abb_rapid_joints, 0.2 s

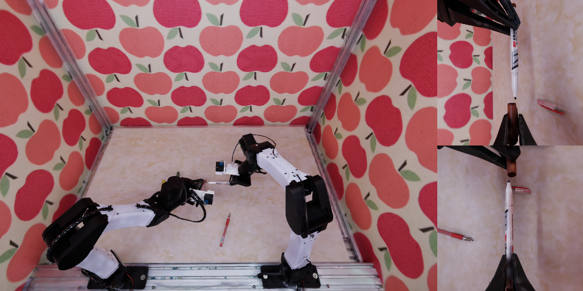R joints 19 104 80 -56 -27 -66, 326 -109 109, -1 48 -88, 100 -3 -2, 9. L joints -42 90 35 30 -3 71, 324 20 108, 70 -57 -43, -51 3 -86, 13. Camera -117 -56 886, 64 0 -77, -1 -100 -1
T_ROB_R: MoveAbsJ [19.0,103.5,80.3,-56.2,-27.0,-66.3], vmax, fine, tool0;
T_ROB_R: g_MoveTo 8.7;
T_ROB_L: MoveAbsJ [-42.2,90.4,35.3,29.6,-3.4,70.8], vmax, fine, tool0;
T_ROB_L: g_MoveTo 13.1;

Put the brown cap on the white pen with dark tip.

T_ROB_R: MoveAbsJ [18.9,104.3,81.4,-56.9,-26.8,-66.3], vmax, fine, tool0;
T_ROB_R: g_MoveTo 0.0;
T_ROB_L: MoveAbsJ [-42.1,90.3,35.3,29.6,-3.1,70.9], vmax, fine, tool0;
T_ROB_L: g_MoveTo 0.0;
